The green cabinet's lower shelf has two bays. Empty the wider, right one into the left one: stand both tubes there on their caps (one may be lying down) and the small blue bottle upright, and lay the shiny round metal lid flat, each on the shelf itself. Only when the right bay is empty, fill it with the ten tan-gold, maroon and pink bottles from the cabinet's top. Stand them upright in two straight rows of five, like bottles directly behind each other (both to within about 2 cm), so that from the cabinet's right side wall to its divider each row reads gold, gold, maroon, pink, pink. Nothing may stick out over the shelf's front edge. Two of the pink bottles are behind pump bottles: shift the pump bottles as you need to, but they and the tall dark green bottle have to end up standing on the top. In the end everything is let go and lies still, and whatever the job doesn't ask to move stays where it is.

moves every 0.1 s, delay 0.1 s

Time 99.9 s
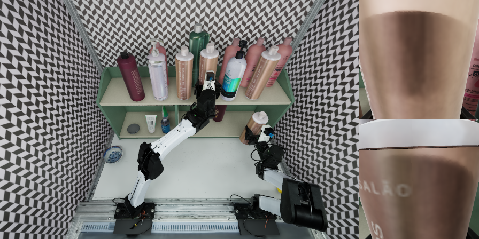C551 R597666368490486599599499510073 L530613399505486599600497495073

R504513504496501502490 L509519505496503505490
R503508502498501502490 L505514504497502504490
R502503501 L502510503498501503490
L501509503
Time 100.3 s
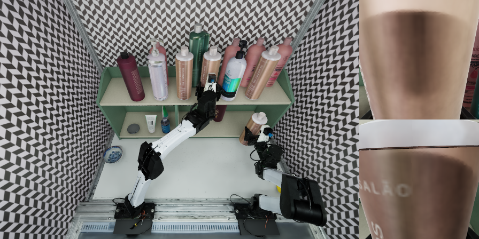C551 R598670369490490599600501510073 L532615399509488599600500491073

R501497500 L500509502498499502490
R501496500 L500508502498499502490
R501496500 L500508502498499502490
R501496500 L500508502498499502490
R501497500 L500508502498499502490
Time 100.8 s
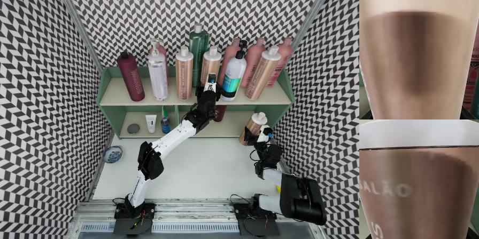C551 R598670369491490599600502510073 L532615399509488599600500491073

R501497500 L500508502498499502490
R500497500 L500508502498499502490
R500496500 L500508502498499502490
R500497500 L500507502498499502490
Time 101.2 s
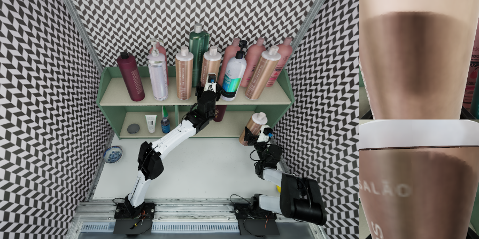C551 R598670369491490599600502509073 L532615399509487599600500491073

R500497500 L500507502498499502490
R500497500 L500507501498499502490
R500496500 L500507501498499502490
R500496499 L500507501498500502490
R500496499 L500507501498500502490
R500496499 L501507501497500502490
R500496499 L501507502497499502490
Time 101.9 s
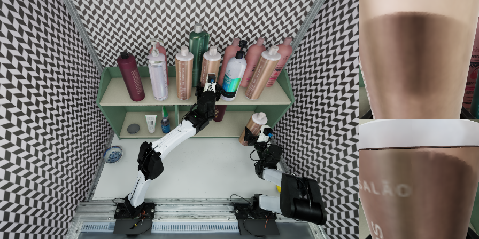C551 R598670369491491599600502509073 L532615399509487599600499491073

R499496500 L501507501497499502490
R498498514 L501506501497500502490
R496499529 L501506501498500502490
R496499542 L501506501498500502490
R494493546504500499490 L501506501
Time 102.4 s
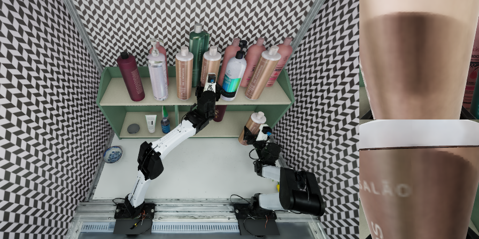C551 R599674374492494599600503508073 L532615399509487599600500491073

R494484545507500498490 L501506501
R494479544508501498490 L501506501
R494478544508501498490 L501506501
R494480544507501498490 L501506501
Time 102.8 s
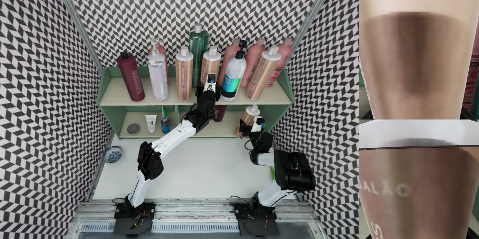C551 R597675391492494599600504508073 L532615399509488599600499490073

R494483544506500498490 L502506501
R494487545504500498490 L501505501
R493489545503500498490 L501505501
R492492545 L501504501
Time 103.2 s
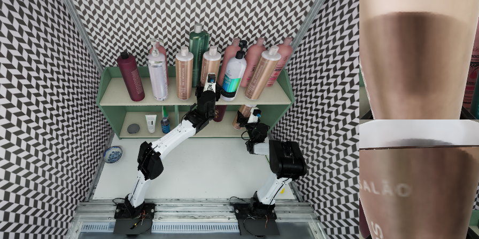C551 R597672405492489599600502508073 L532615399509488599600499490073

R492494545 L501504501
R492495546 L501504501
R492500543 L501504501
R492504538 L501504501
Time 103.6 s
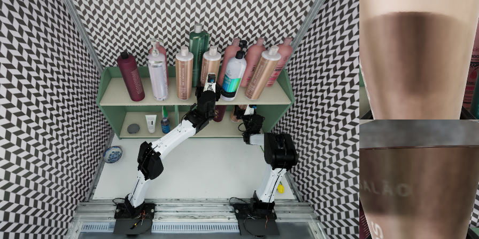C551 R595672418492488599600502508073 L532615399509488599600499490073

R493504527 L501504501
R493509516498500499490 L501504501
R494509508 L501503501
R495507505 L501503501
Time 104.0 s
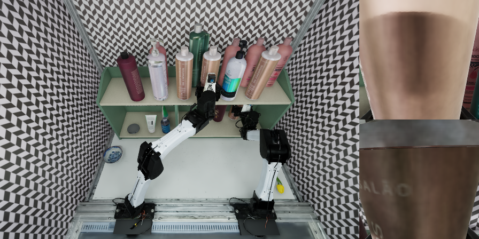C551 R595678426493492599600503508073 L532615399510488599600499490073

R494503504 L501503501
R494499503502499498490 L501503501
R494500502 L501503501
R494501502 L501503501
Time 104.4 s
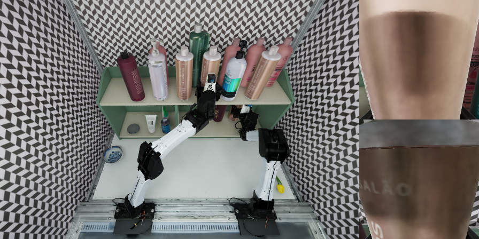C551 R595680426493492599600503508073 L532615399510488599600499490073

R494504502 L501503501
R494507503 L501503500
R494509503 L500503501
R494509503 L501503501
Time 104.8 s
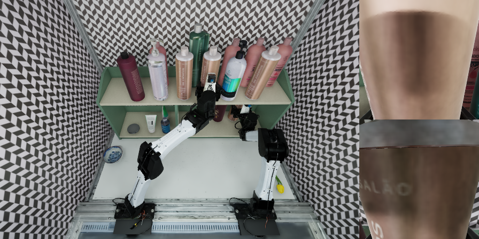C551 R595680426493490599600502508073 L532615399510488599600500490073

R494509503 L501503501
R494509503 L500503501
R494509503497499499490 L500502501
R495509503497499500490 L500503500
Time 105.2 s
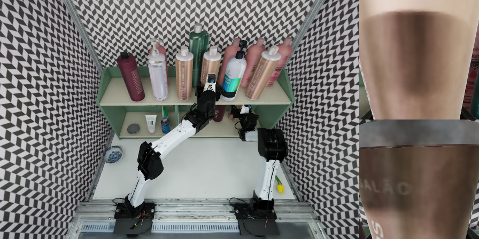C551 R595680426492489599600501508073 L532615399510488599600500490073

R496509502497499500490 L500502500
R497508502497499501490 L500503501
R497508501497499501490 L500502501
R497508501497499501490 L500502500
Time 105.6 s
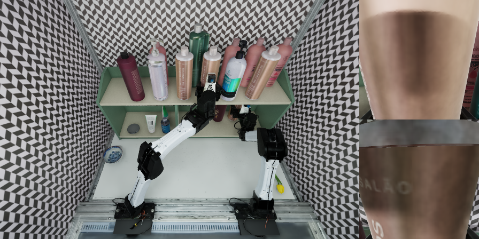C551 R594680427492488599600500508073 L532615399510488599600500490073

R498508501497499501490 L500502500
R498508501497499501490 L500502500
R498508500497499501490 L500502500
R498508500497499501490 L500502501
R498508500497499501490 L500502501
R498508500497500501490 L500502501
R499508500497500501490 L500502501
R498507500497500501490 L500502501
R499507500497500501490 L500502501
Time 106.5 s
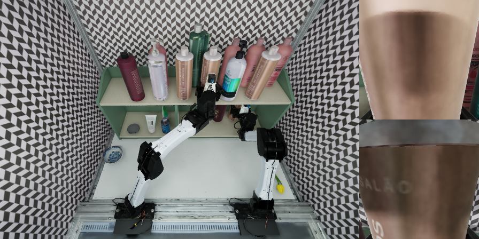C551 R594680427493488599600500507073 L532615399510488599600500490073

R499507500497499501490 L500502501
R499507500497499500490
R499507500497499500490
R499507500497499500522 L500502500499500500522
R499507500497499500522 L500502500499500500522
R499507500497499500520 L500501500500500500520
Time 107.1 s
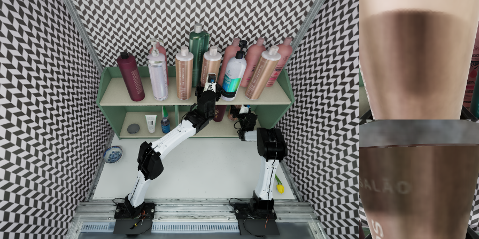C551 R594680427492488599600501508084 L532618400508491599600503492083

R503508500497501499500 L501482497505503495500
R507506500498502498500 L498464493509504491500
R507505500498502498500 L498462493509504490500
R506504499499502498500 L497462493509503490500
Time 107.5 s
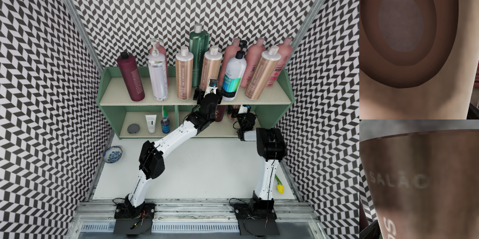C551 R592681427490490599599503510094 L533626401507497600599509493094

R505503499 L497465493508503491500
R504502499 L496471494507502493500
R503502499 L496480495504501495500
R503502499 L496486496503500497500
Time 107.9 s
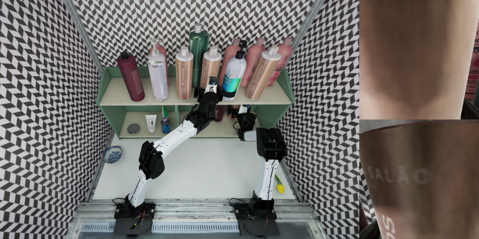C551 R592681427490490599600501510094 L533620401509491599600503491094

R502502499 L497491497
R502491488503501500500 L497492487
R502480478505501500500 L498493477500500499500
R502472475507500500500 L499496475
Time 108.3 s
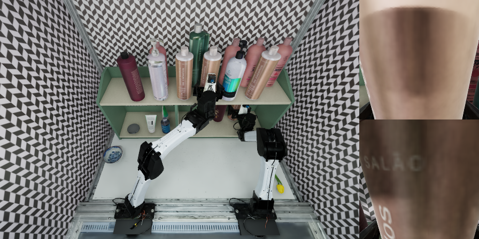C551 R593685424491494599600501509094 L531615398508488599600500492094

R503457469511500500500 L498496468500499499500
R503452464513500499500 L499499464500498499500
R502462457511499500500 L497505461
R501470456509499500500 L494506460
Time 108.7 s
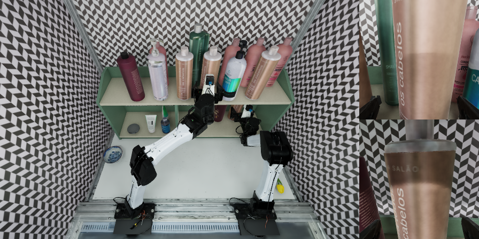C551 R595678414493489599600500507094 L529610387509486599599496491094

R501476455507498500500 L482508469498498503500
R500478455506498500500 L471508478498498504500
R500478455506498500500 L463509488498497505500
R500478455506498500500 L461510494498498505500
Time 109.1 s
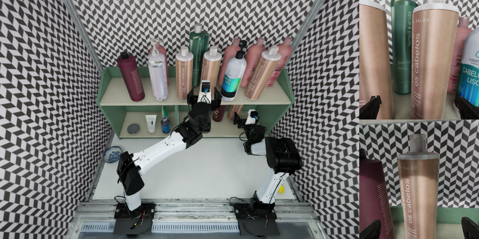C551 R596677401493489599600500507094 L522608377509485598599495490094

R499480455505499500500 L461513499497498506500
R498482455503499501500 L464516501496499507500
R489478458501500501500 L468516500495500507500
R482475462499500502500 L470518500495501508500
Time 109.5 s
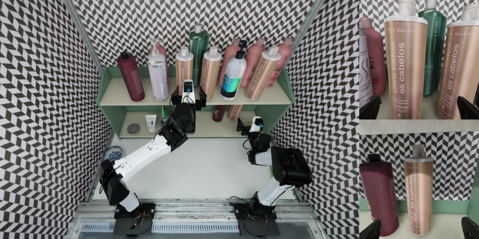C551 R596673384494487599600499506094 L504604375505483598600494494094

R484483476 L484521502494501507500
R481484488497501502500 L489522503494502507500
R481488496495502502500 L492524504493502507500
R475479496495502502500 L488526505493501508500
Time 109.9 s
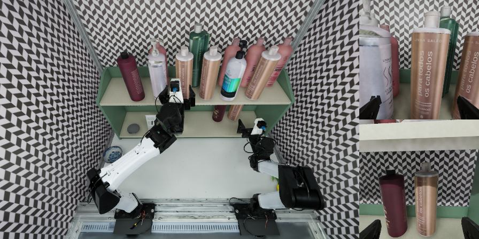C551 R591664378493485599600500507094 L495602373504483598600495495094

R483476497498503501500 L491524504494501507500
R483472497499504501500 L490521503494501506500
R481476497497504501500 L489522504494501506500
R474472496497503501500 L485522504493501506500
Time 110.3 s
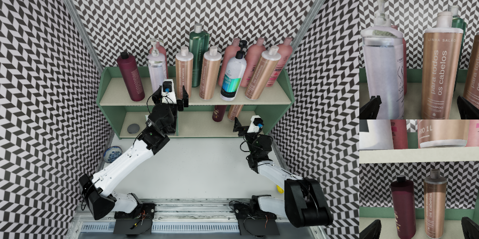C551 R582657376493487599600501507094 L488602372504483598600496495094

R481473496498503501500 L490523505493501506500
R483473496499504500500 L491522505493501506500
R481475496498504500500 L490524505493502506500
R474469494498502500500 L486525506493501506500
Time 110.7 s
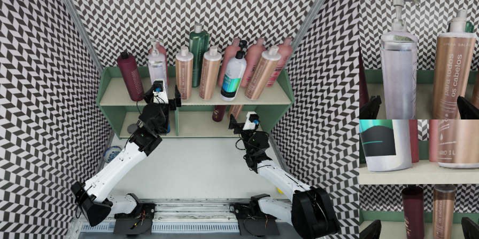C551 R574649375493488599600501507094 L480600371504483598600496496094

R481470494 L491524506493501505500
R483469494500503501500 L491522505493501505500
R480471495499504500500 L490523506493502505500
R472468494498502500500 L485524507492501505500
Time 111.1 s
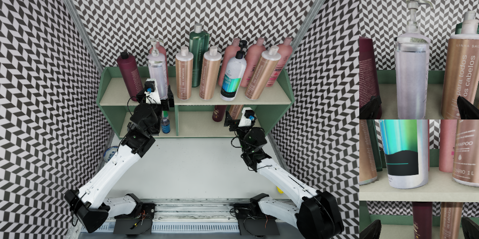C551 R566640373493488599600501507094 L473600370503482598600497496094

R479473496 L491524507492501505500
R481477498498503500500 L490523507492502504500
R477481500496504499500 L486524507492502505500
R473481500496502498500 L483524508492501504500
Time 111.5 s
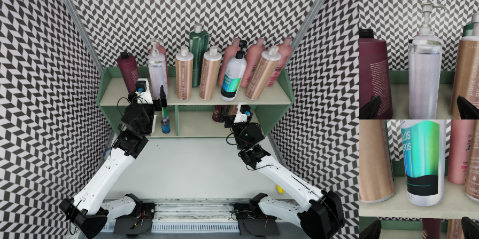C551 R557631372493488599600501507094 L465599370502483598600497498094

R473475497 L484523507492501504500
R476472495499502500500 L487522507492502503500
R473469494 L485523509492502504500
R480476495 L491524510492502503500
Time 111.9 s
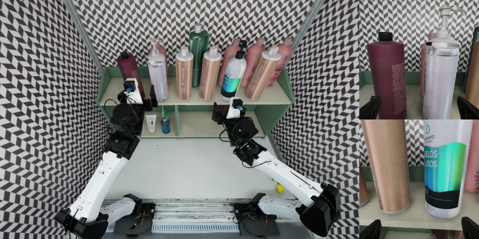C551 R549623371492488599600501508094 L457597368501482598600498499094

R481476496 L491522510492502503500
R479474497499501500500 L490521510492502502500
R473469496 L484519510493501502500
R480477496 L490518509493501502500
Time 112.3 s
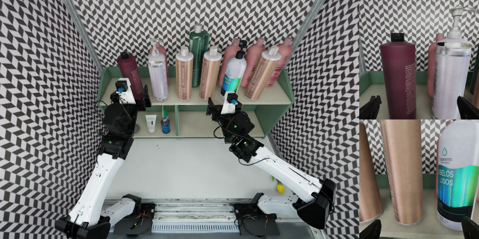C551 R541614370492488599600502509094 L451597368500483598600499500094

R486480501 L491516511494502501500
R490484507 L492516514494502501500
R488482509 L489515516494501501500
R488485508 L492514516494501501500
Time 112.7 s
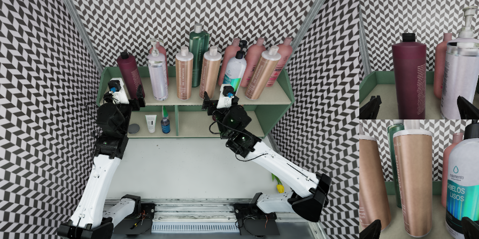C551 R536606371492487599600502508094 L444597368499483598600499501094

R490488506 L495514516494501501500
R492491503 L497516516494501501500
R494493504 L498518518493501500500
R495494505 L498517520493501500500
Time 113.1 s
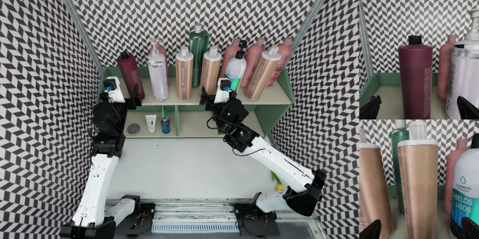C551 R534603373492488599600501508094 L442596369499482598600500501094

R495494507 L498517521494501500500
R495494507 L498517521494500500500
R496494508 L498517521494500500500
R497495505 L499515518495500500500
